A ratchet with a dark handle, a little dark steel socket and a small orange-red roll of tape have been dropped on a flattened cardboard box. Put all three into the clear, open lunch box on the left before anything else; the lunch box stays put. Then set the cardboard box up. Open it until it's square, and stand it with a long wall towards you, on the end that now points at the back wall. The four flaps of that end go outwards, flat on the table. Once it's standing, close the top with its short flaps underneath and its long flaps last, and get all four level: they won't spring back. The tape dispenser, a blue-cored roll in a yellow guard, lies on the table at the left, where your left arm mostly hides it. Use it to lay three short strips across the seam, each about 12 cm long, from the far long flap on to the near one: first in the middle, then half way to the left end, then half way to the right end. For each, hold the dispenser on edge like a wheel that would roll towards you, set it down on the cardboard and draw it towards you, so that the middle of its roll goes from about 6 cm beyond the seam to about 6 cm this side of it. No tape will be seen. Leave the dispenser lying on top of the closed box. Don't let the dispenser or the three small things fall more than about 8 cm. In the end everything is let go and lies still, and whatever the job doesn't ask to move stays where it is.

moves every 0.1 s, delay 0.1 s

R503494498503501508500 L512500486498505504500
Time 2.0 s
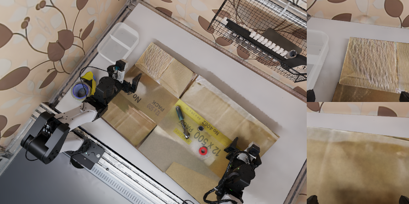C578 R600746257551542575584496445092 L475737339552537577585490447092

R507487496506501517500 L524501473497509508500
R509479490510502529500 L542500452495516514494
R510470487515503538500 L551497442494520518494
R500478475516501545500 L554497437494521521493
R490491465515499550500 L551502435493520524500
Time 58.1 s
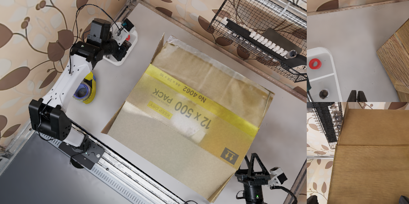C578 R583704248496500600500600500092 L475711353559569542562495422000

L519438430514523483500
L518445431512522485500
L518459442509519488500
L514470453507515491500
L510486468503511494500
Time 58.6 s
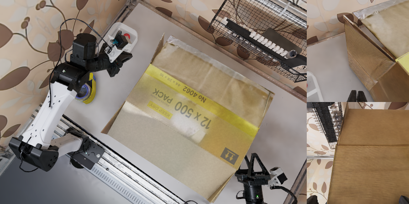C578 R583704248496500600500600500092 L480690333577551539545500411000

L507494480501508496500
L505497487501506497500
L504497489501505498500
L504497489501505498500
L504495489501505498500
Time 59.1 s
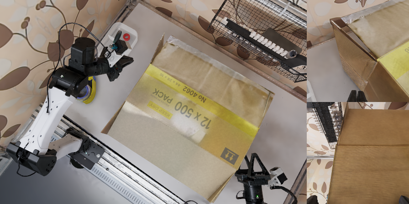C578 R583704248496500600500600500092 L480690330579550536542499409000

L503495490502504498500
L502495493502503499500
L501497496
hold
hold
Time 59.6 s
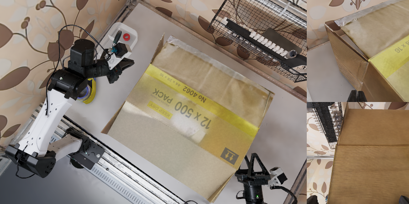C578 R583704248496500600500600500092 L481689327581548534539499408000

hold
hold
R502496502498498493491 L506495499
R503493503497496485491 L513491497
R505488506494493473482 L523488500499497501500
R506490507492491465486 L527486508498494503500
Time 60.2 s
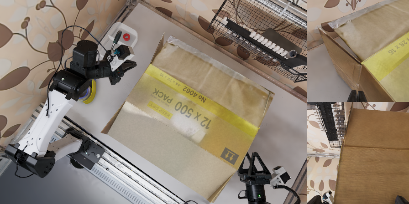C578 R584700249494501600512599499078 L486687324582548531535500406000

R506493507489489460479 L531492518497490505500
R505498507488489458486 L531499524495487507500
R503503505486488457479 L530505526494485508500
R502505505486488457486 L529505527494484509500
R501505504485488458479 L528504528495484509500
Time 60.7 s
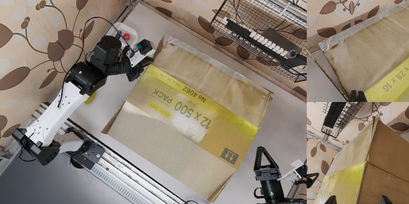C578 R589689254488516598563578495044 L502684329578553533540500408000

R502506504485488458486 L528503527495484509500
R501506504485488457479 L527505527495484509500
R502506504485488457486 L527507525494484509500
R502506505484488457482 L521511522494485509500
R503504507484488457489 L516514519494486509500
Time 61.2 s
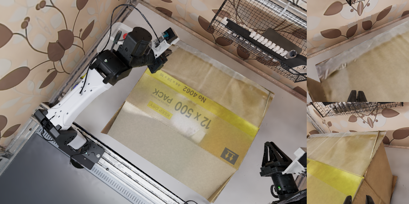C578 R593683258490534594595531499011 L517683336569560539549500413000

R501508525482494468490 L505520514495489508500
R499512542480501479500 L498523511495490507500
R498516563478509490500 L494525508496492506500
R502518573477516496500 L495527507496493506500
R507523565478519500500 L496530506496494506500
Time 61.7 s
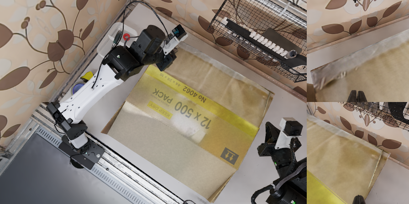C578 R590680280498551586600500502000 L519689338563566540554499416000

R509529552479521502500 L498527507497494505500
R509541522481518503500 L499525507498494505500
R508547503483514503500 L499524508498494504500
R504549491485510504500 L499523508498494504500
R502547491487507504500 L499524508498494504500
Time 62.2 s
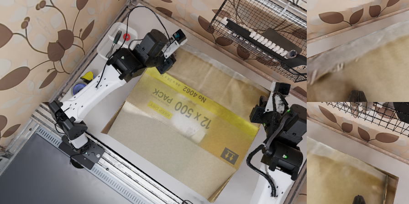C578 R592690294512565575599499485000 L518696337560570539555499417000

R499541494490505503500 L499521508498494504500
R498533497492503502500 L499520508499495504500
R506522493495504502500 L490517514499493503500
R515514489497505501500 L481516519499492503500
R528513480497507502500 L467513528499490503500
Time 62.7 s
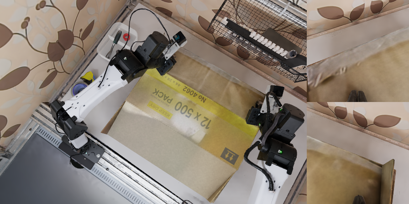C578 R593699292513571569598500482000 L518700337557572538556499417000

R539510472497509502500 L456506535500488502500
R544509464496510502500 L446502536501486502500
R542510459495511502500 L442502532501485503500
R534511454494513502500 L439502522499483505500
R529511450492515502500 L438504516497481507500
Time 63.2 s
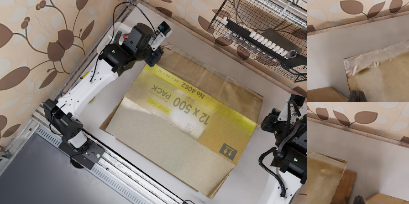C578 R609698283521570568595502469000 L503700348553572545567497426000

R520512448491514503500 L441505507496483508500
R512511449490512503500 L445506499495485508500
R504512456490509504500 L454507495495487507500
R500512463491508504500 L460509495495488507500
R496494476499502500500 L478505505493489498514
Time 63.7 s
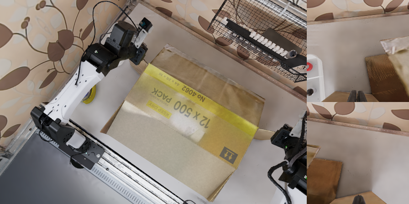C578 R615698270528573562591501459000 L489699348546574549574498433000

R493475485507498497500 L492501514491489490506
R473463488511493498500 L507494525487488478506
R452456491514489499500 L521487532485488469500
R424466490510486504500 L531485531479490465520
R406478491506485509500 L533484525474493465517
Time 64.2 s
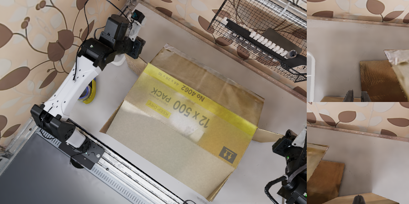C578 R606685266527564572593502464000 L492697354557570544578472444015

R398490489502485513500 L531486517467495467531
R399499485498488516500 L528490510463498470523
R404507489496491516500 L525495503458499472534
R408511496495494515500 L523500499455501474522
R417520512494499511500 L521503497454502475533
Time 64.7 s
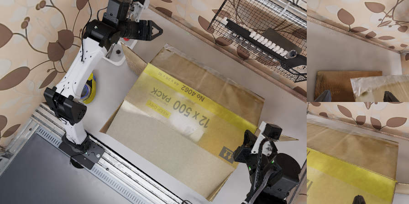C578 R564677265500560580598515488000 L504692360580556521559427466067

R425525526494504507500 L520503497454502475523
R444531530494508504500 L517513496459502484514
R460536532496510502500 L515519497466503492500
R483531522498511500500 L511521498475503498500
R495526513500509500500 L507524496480502502500
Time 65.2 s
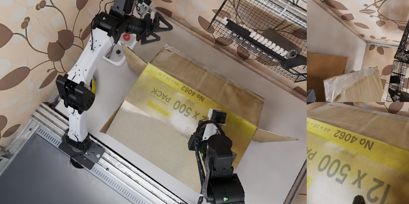C578 R537687275495566575597520489000 L511697360590543496543410499091

R502515506501507500500 L501518496485501503500
R503510503501505500500 L500512497490500502500
R502506501500503499500 L500507498493500501500
R501506500 L500507499494500501500
R500507498 L500508499494500501500
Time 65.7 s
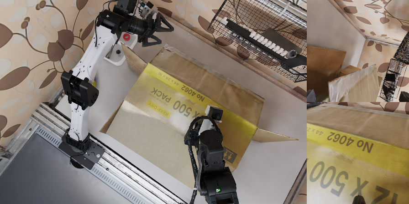C578 R537689277498564577597521485000 L512700359590544492544411506091

R500507498 L500508499495500501500
R500507498 L500507500496500501500
R501505498 L500506501497499501500
R501503499 L500504501
hold
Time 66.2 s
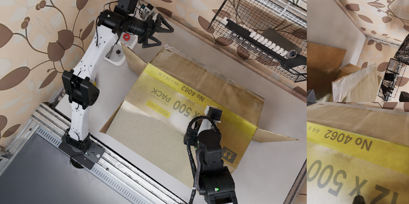C578 R537691277500565576597520484000 L512701358589544490545411510091

hold
hold
R498505501 L500506498500500502500
R496510503 L500512495500500503500
R496514502 L510515486499499503500
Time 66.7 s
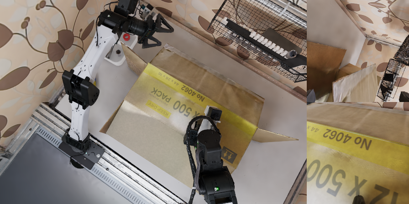C578 R537692277500566575597519484000 L512703358589545489546412512091

R497513502499500500500 L520514478499498503500
R501521496494500499500 L527499475502498501500
R504531490489501498500 L529482477507498498500
R505545482481500497500 L523463487512498494500
R506560475474500496500 L516454495514498492500
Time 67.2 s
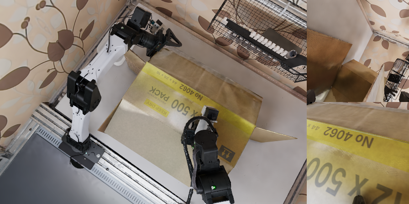C578 R535693278498563578597521485000 L522711347587547484549415517091

R507569469469500495500 L510441502517499489500
R507578463465500495500 L506431502519501487500
R507577463465500495500 L503421498525502484500
R507577463465500495500 L498415492530504483500
R507577463465500495500 L492416481537506482500
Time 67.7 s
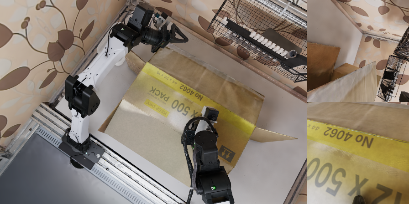C578 R535693278499563578597521485000 L525697349592539491539408501091

R507577464465500495500 L487416473543508482500
R507577464465499495500 L483423465546508483500
R507577464465499495500 L482430462548508485500
R506577463465499495500 L480442459546506488500
R506577463465499495500 L478451459543504491500
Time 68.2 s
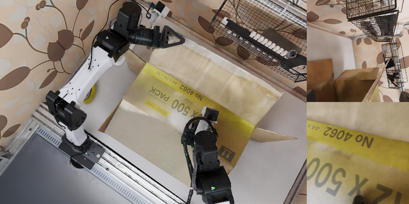C578 R535693278499563578597521485000 L520675338597526497522413457091

R506577463465499495500 L478458462540502493500
R507577464465500495500 L478460464538501494500
R507577465465500494500 L481462467533501495500
R508577465465500494500 L484463470529501495500
R507551480478501496500 L473468483518500496500
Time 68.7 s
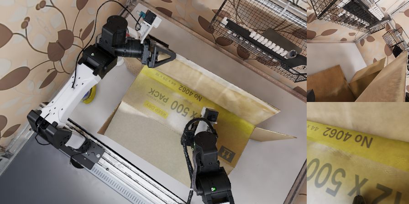C578 R535693277498563577597521485000 L513669328597523503519432429092

R505525494490501498500 L460471494510499497500
R508511495491501498500 L440478502502496497500
R511495495493501499500 L424485506496493499500
R523478488497503501500 L427510488486488498491
R534461481504505505500 L436533468477485497491
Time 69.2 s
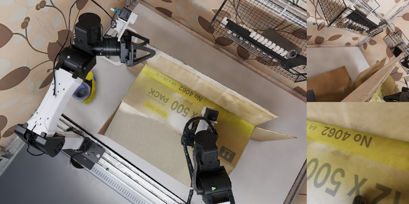C578 R537692276499566575597520483000 L491664331597521512524431432088

R551464467510508510500 L450551457471482494482
R561470453515510514500 L460547462472479491482
R565480446517512517500 L477549482472478487482
R562486449518511519500 L490555498470478485482
R558487456519508520500 L501561510468477483482
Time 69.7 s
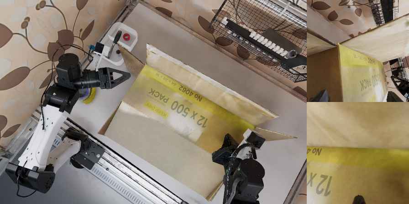C578 R566683258510554583586538465000 L477693314595523523528407476056

R556488459519507520500 L505560514469476482482
R546491465520505520514 L510548516478479483482
R536493471521502520506 L512537522486480483482
R516506487521497523520 L514524527498485486482
R502515499522493526515 L514514528507488488482
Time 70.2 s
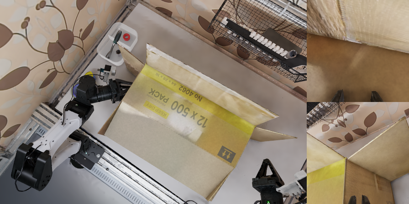C578 R592686241518540590563566458011 L481726315592526530519405524021

R490525510522492529533 L512498525513491490486
R487525514522493529522 L509489521516493491489
R488523515523495528532 L504481515515494492493
R491520515523497527521 L500481511512495494500
R493518516523498527533 L498483507509496496500
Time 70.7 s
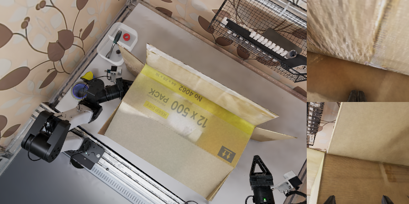C578 R589707245502526597528593475064 L485730320592518536511402519000

R495517518523498527522 L498487506507496497500
R496516521521498518517 L498490505505496498500
R498513521520498509506 L498492505505496498500
R502504522519498498500 L498494503504497499500
R506500521518500492500 L498496502503498499500
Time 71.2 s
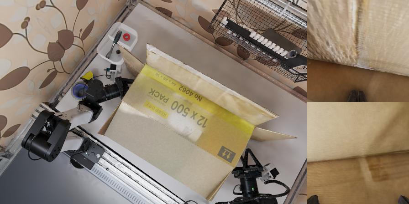C578 R586727252495512599494599488091 L485728321591514538509401514000

R506493517516501489500 L499497501
R504490512514501488500 L500498500
R503485506511501489500
R503486503508500491500
R502488501505500494500
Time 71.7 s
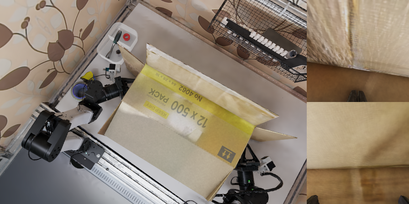C578 R588728257497500600501600500091 L485727322591512540508401513000

R501493501503500496500
R501496501502500497500
R501497501
hold
hold
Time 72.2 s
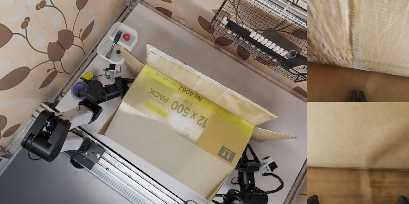C578 R588726257497498600504600502091 L485727322591513540508401513000

hold
hold
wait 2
R493500507500498499500 L502500495
R484500512500497500500 L504500489499499500500
R482500512500496500500 L506500488
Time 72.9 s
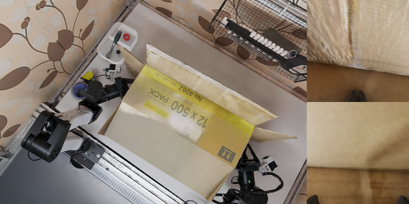C578 R585726259494498600505600503091 L486727320591512540508401512000

R486501508 L507501490499500500500
R483501504499494500500 L511500485498507500500
R474501503499488500500 L515500477498513499500
R463501501499482500500 L519499467497519499500
R453501501499477500500 L523497459497524498500
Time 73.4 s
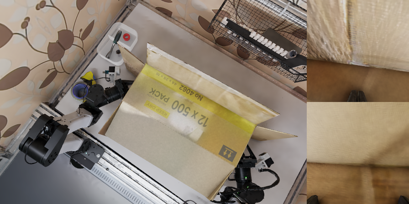C578 R585726260496497600505600503091 L486727320589513544508401512000

R449488500499474499500 L525483454499527497500
R444476498500472497500 L527468450501530495500
R444464496498472499500 L526457449498530496500
R444459495495472502500 L526450450496529497500
R442461490488472508500 L524449447491530501500
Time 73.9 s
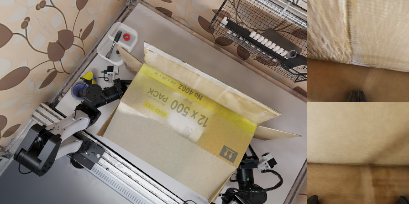C578 R584715260496496600507600504091 L485718319589511545507401511000

R440468486481473514500 L522455444485531504500
R437477480473474521500 L520461440479532508500
R436484476468475527500 L519466437475532509500
R435492475465475532500 L517473434472533510500
R434495473464477535500 L516476432471533509500
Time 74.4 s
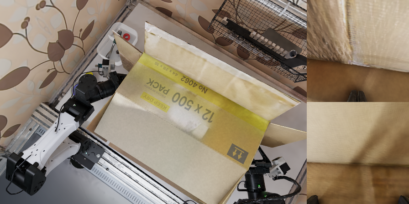C578 R581696256496514599499599486091 L484702317587528541517405528000

R433495471463478538500 L515476432470533507500
R433493470464480540500 L516475432469533505500
R433497471464481542500 L516477433467532504500
R434503473464482544500 L515478433466530502500
R433509473463483546500 L514480433465528501500
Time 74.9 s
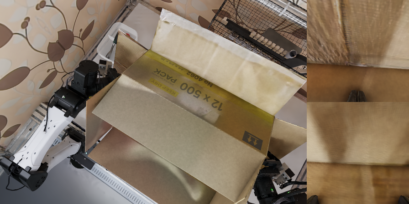C578 R578690250489549587472582450091 L481698312579555526535423554000

R433509474464484548500 L514481434464526500500
R433508474465486548500 L515484436463524499500
R432506474466488548500 L515486437462522498500
R431507472473490543500 L514492437466521494500
R431507471479491539500 L513495436470519491500
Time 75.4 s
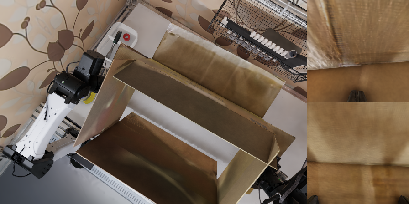C578 R576698246470575559452541423091 L477702305567574505548452574000

R432510473483493537500 L514500440473517488500
R435515478484494537500 L516506445473516488500
R439519487483495539500 L520509452472515488500
R443520495482496540500 L525509460472514488500
R447522501480497542500 L528514467473512487500
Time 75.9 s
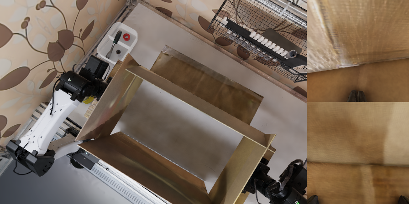C578 R572712240460582541448516416091 L473714299558581490553472580000

R448522503478499543500 L530518469473511487500
R451514510481500541500 L535512476477511484500
R457506518485501537500 L540503484482510482500
R461499524491502531500 L543497488485509481500
R464496528495502528500 L542495487487509481500
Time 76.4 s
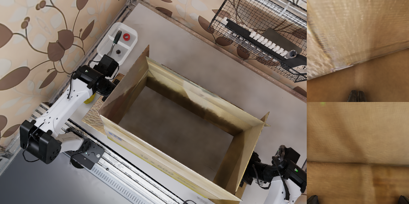C578 R573728241443580517448480417091 L475729301552583479555487583000

R464495528499502524500 L539495483486509482500
R466496529501502522500 L536495481486508484500
R467494529504501519500 L535492479485508485500
R470492532507501517500 L534490478485508485500
R473493535508501515500 L535489479485508486500
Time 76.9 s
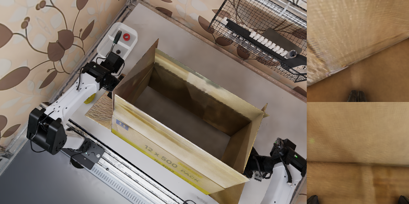C578 R574733243439578509449469420091 L477735306551584479555488582000

R476493538509501514500 L536488481485508486500
R477494542511501514500 L539489484485508486500
R479496546513501513500 L543491489487508485500
R482499551517501512500 L547493493489508484500
R484501556519501510500 L551495498491508482500
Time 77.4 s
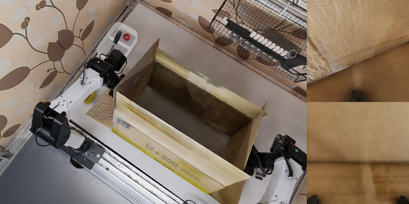C578 R575732244437577504450463422091 L478735306547584472556496583000

R486504560522501509500 L555497502493507481500
R488507564524500507500 L559500507495507480500
R488509567526500507500 L562503510497507479500
R489511568527500507500 L565506514498507478500
R500500500500500500500 L500500500500500500500
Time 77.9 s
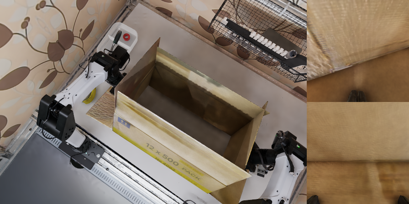C578 R577734247439579504450465421091 L479735307544583466557504582000

R500500500500500500500 L500500500500500500500
R496497493
R491494486495500503500 L499499496496500501500
R489492484494501504500 L498499495495500502500
R488491484494501505500 L498499494495500502500
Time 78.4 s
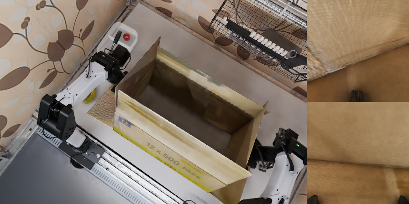C578 R580736250442581508449472418091 L480736309545584470557499582000

R488491484494501505500 L498499494495500502500
R488490484494501505500 L498499494495500502500
R488489485494501505500 L498499494495500502500
R489489486494501504500 L498500494495499502500
R491490488495501504500 L498501495496499501500
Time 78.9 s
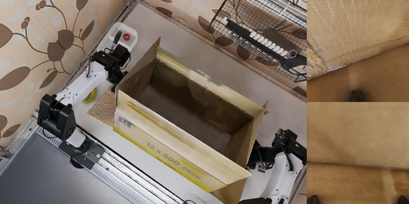C578 R579735249442581508450471419091 L479735308544584469557500582000

R492492489495501504500 L498501495497500501500
R492495490494501504500 L498501495497500501500
R493496491494501504500 L498501496497500501500
R493496491494501504500 L499501496
R493496491495500504500 L499501497
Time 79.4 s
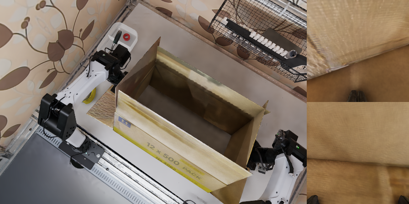C578 R579734249442581508449471419091 L479735308544584468557502582000

R493496491495500504500 L500501498
R493496491495500504500 L500501498
R498492485495500504500 L493497500
R502490480496501503500 L485493502
R500490480496501503500 L486493501
R498490482496500503500 L491494505
R493491486496499503500 L497495507504500498500
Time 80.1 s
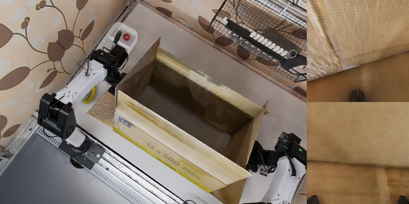C578 R581733247443581510446472420091 L476735306542583463557508582000

R491493488496498504500 L500496509505500498500
R491494488495498504500 L501496510505499498500
R492494488496498504500 L500496511506499498500
R492494488495498504500 L501496510505499498500
R491494489495499504500 L501497509505500498500
